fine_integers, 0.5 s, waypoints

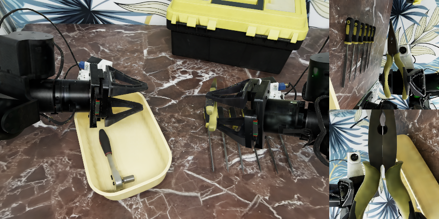R 268 -92 138, 38 87 -31, -32 -20 -93, 58. L 290 52 146, 25 -93 -28, 18 -24 95, 50. Camera -9 -10 481, 63 3 -78, 3 -100 -1
26795,-9241,13760,-18008,5818,-1368,5777,28997,5218,14633,18199,3456,1041,4953

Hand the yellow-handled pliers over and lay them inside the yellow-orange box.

27392,-5507,18021,-16089,2806,-2021,1694,30089,4217,17800,16144,2272,1759,4978
